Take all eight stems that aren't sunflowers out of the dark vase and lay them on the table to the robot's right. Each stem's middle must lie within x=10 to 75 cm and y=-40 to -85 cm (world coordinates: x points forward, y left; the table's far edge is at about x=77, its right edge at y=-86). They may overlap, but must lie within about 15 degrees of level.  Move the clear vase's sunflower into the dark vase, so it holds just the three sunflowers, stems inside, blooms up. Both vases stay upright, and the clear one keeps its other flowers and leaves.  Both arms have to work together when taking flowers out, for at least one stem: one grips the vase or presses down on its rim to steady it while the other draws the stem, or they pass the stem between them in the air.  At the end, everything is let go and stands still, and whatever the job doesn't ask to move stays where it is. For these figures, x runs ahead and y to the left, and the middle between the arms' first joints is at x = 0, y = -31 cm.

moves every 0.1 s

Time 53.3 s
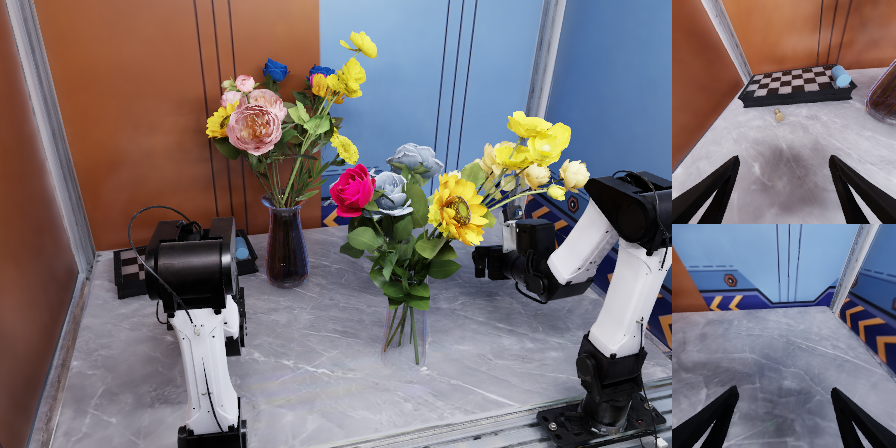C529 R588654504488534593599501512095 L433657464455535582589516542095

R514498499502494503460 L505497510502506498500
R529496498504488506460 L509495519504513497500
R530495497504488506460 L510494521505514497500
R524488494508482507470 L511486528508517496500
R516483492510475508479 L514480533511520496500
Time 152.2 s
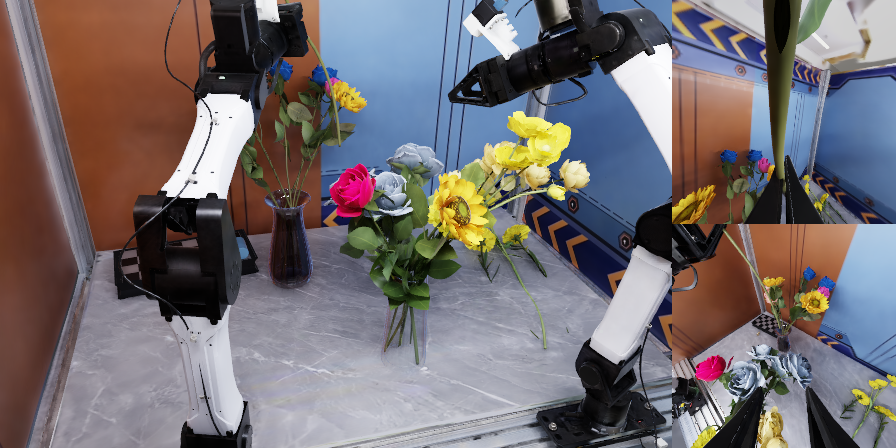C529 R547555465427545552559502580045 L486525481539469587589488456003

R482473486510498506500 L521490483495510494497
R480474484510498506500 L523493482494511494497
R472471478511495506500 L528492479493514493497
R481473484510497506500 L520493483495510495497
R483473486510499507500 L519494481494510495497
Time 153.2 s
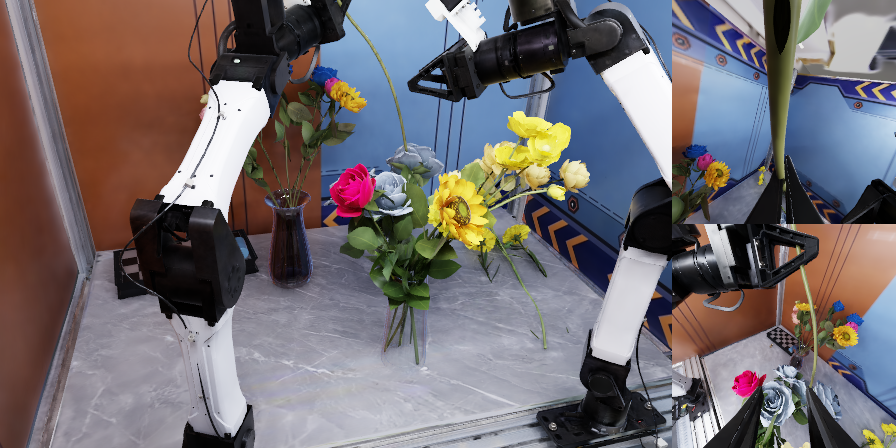C529 R529546450419535547547490588045 L504520469559473576571473435003

R503483502504502506500 L511495481496507497497
R503484500504502506500 L509494482497506497497
R503485500503501506500 L506494484497505498497
R502485500503501505500 L504493484498504498497
R502487498503500505500 L504493485498503498497
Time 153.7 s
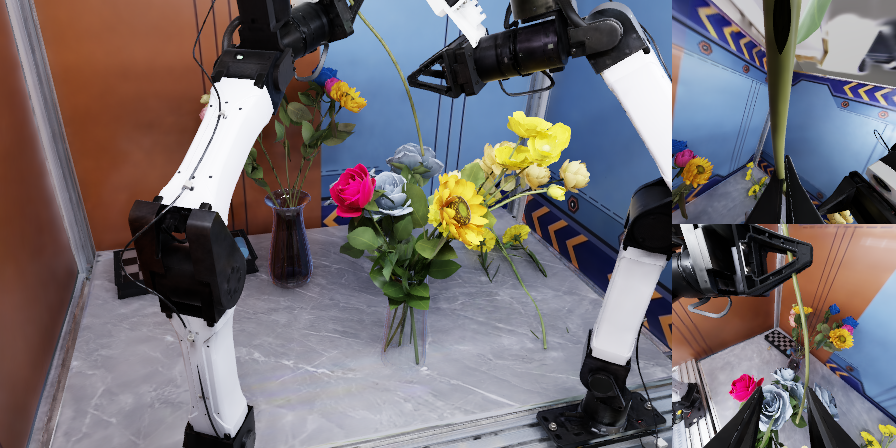C529 R529544451419532549549489587045 L509519465565474572565468431003

R503490498502500504500 L505495486498503498497
R502494498 L505496487498503498497
R502497498 L502495489
R502500499 L499494490
L497494491
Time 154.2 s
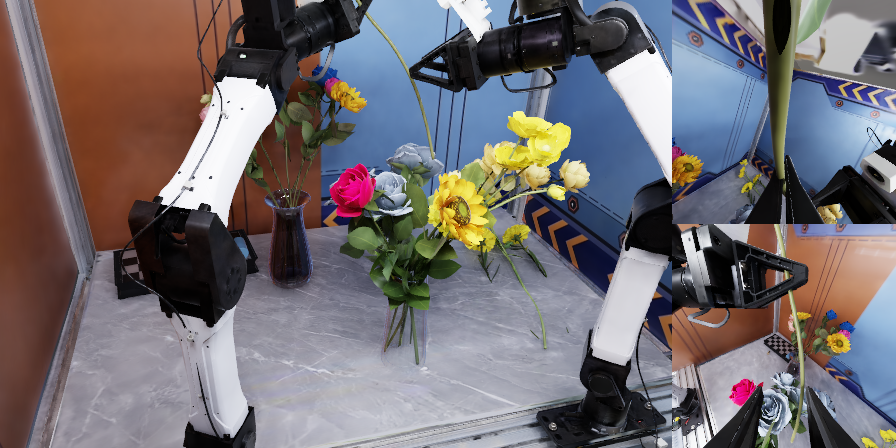C529 R530542451418528550549489586045 L511520464567475570562466429003

L496494492
L496494492
L496494492
R499502500 L497494492
L497494492
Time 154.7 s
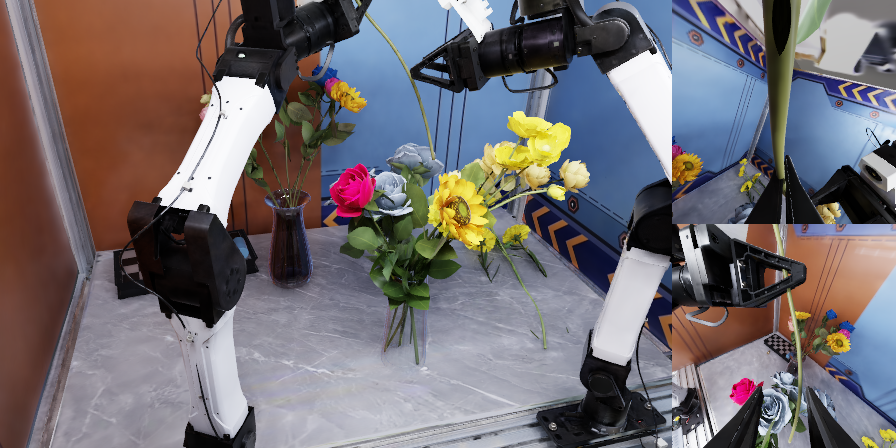C529 R530542450418529550549489586045 L511519463567475570561465429003

L498495494
L499497497
hold
L500502503
L500502503
L500502503
L500502503
L500502503
L500502503
L500502503
L500502503
L501502502
R491504508502501499500 L501502502
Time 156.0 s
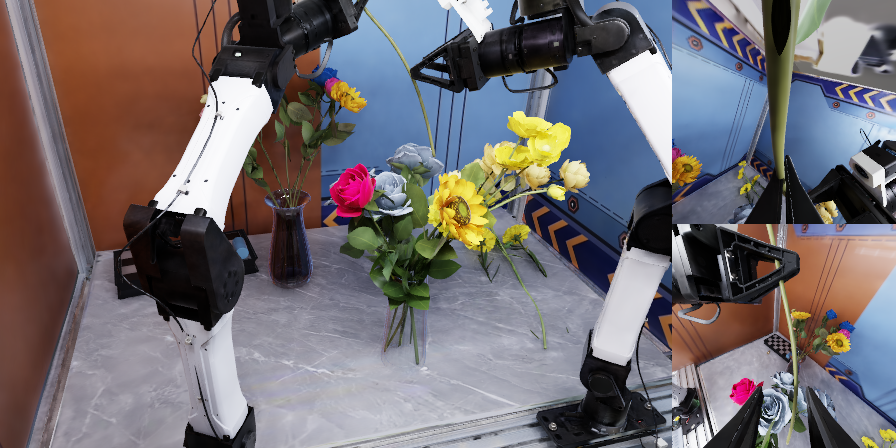C529 R530542451418529550549489586045 L510518461567474570561466429003

R484507514503501499500 L501502502
R484506514503501499500 L500502503
R483503515503501500500 L500502503
R483500515504501502500 L501502502
R483501516503501502500 L501502502
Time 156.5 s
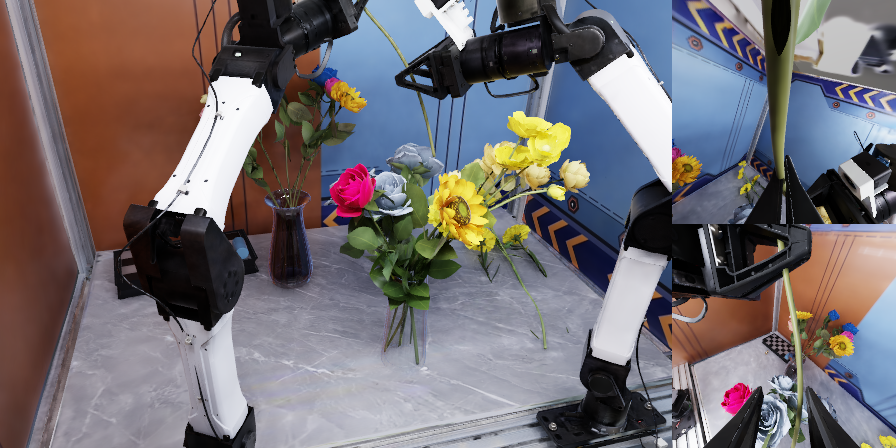C529 R524546454419529550548486586045 L510518461567474570561466429003

R485502514502501501500 L501502502
R488498512502501502500 L500502502
R490498511 L500502502
R491498511 L500501502
R490500511
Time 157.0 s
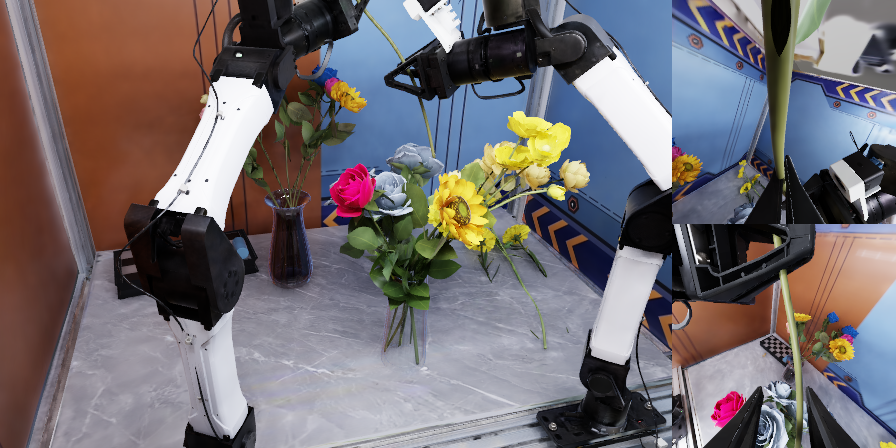C529 R521546457419528551549485586045 L511518461567475570561465429003

R488502511
R489503510 L500498499
R492501508 L500498498
R495498505 L499498498
R497497504 L499498499
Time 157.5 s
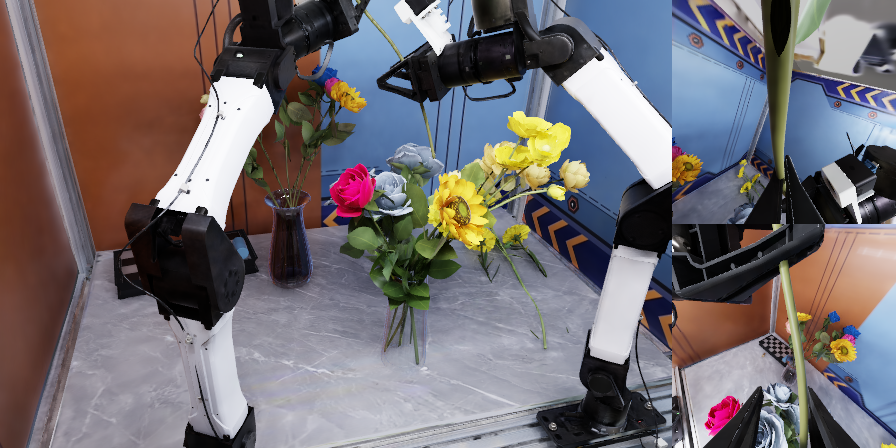C529 R519547458419529552549485586045 L511519462567475570561465429003

R497497504 L499498499
R497497504 L500498498
R497498503 L500498498
R498498502 L500498498
R500497501 L500498499
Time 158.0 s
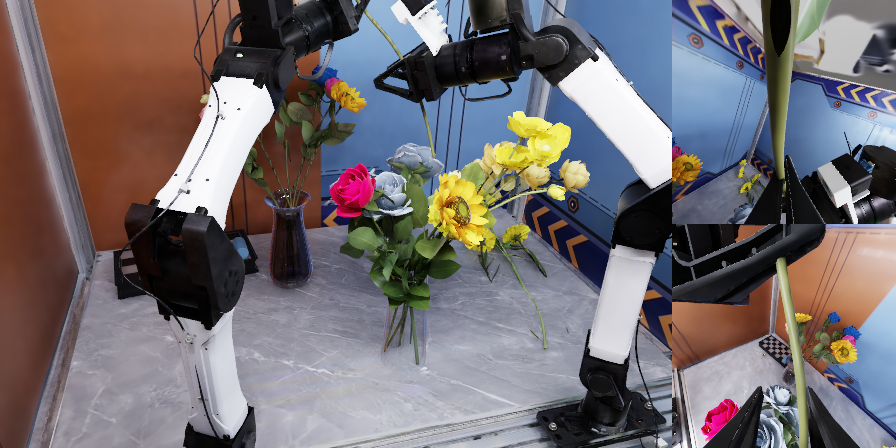C529 R518548459419528552549485586045 L511519462567475570561465429003

R501496500 L500498498
R501497500 L500498499
L499498499
L499498499
L500498499
L500498498
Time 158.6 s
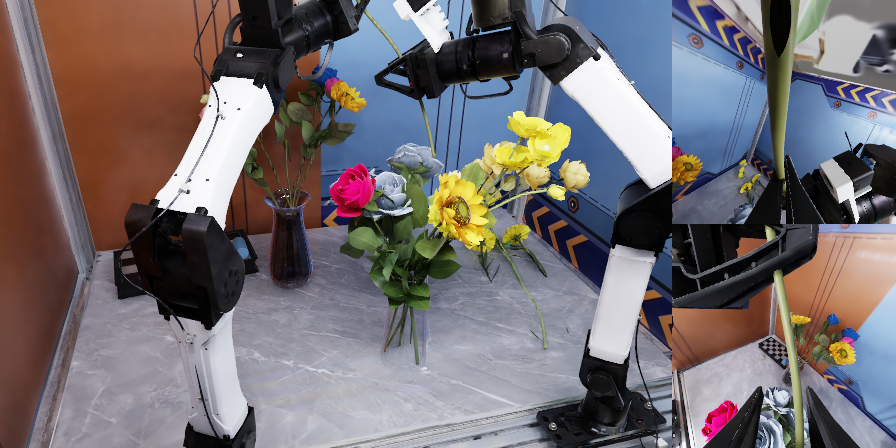C529 R518546459419527552550485586045 L511518462567475570561465429003

R500501500500500500460 L500499499
R500501500500500500460
R501500501500500500475
R502500503
R503500504
R503500504
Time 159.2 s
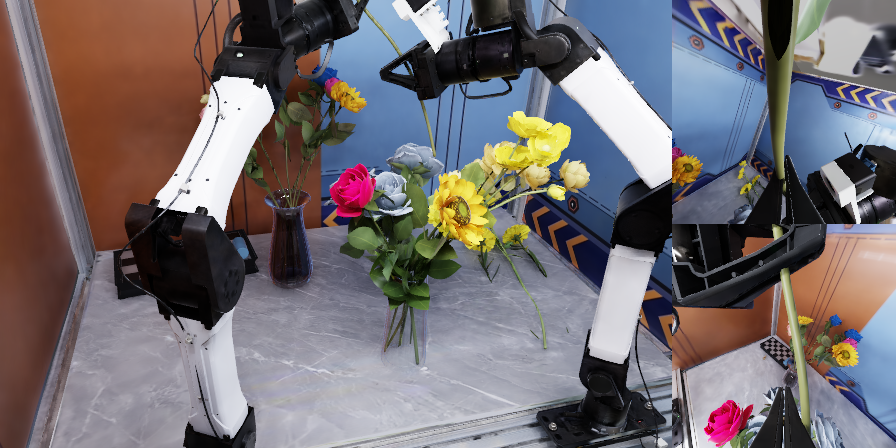C529 R517546459418527550548485586003 L511518462566474570561465429003

R503500504
R503500504
R503500504
R503500503
R503500503
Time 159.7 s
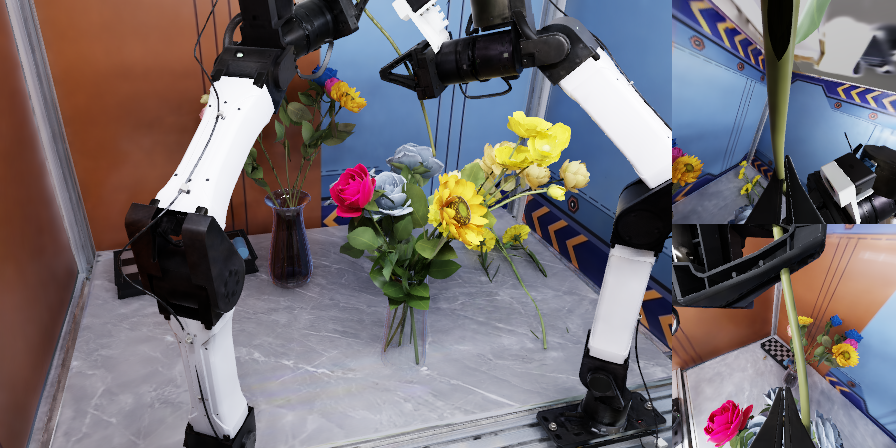C529 R517546459418527550548485587003 L510518462566474570562465429003

R503499503
R503500503
R503499503
R503500502
R503500502
R503500502
R503500502
R502500502
R502500502
R502500502
R502499502
R502499502
R502499502
R502499502
R502499502
R501499502
R501499502
